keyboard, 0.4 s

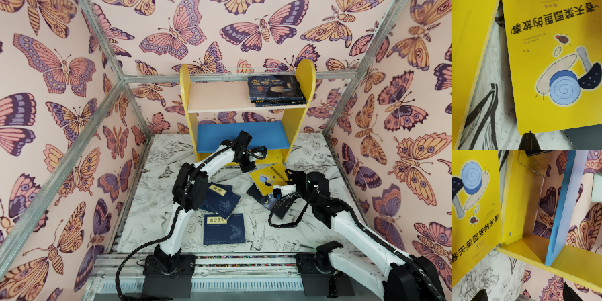R 267 719 440, -27 46 84, -20 -88 42, 55. L 124 783 537, 53 83 14, 27 -1 -96, 0. Camera 883, -1 77 64, 100 2 0

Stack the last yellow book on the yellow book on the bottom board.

R> d5 f19 s7 k1 q1 l1 L> f1 s1
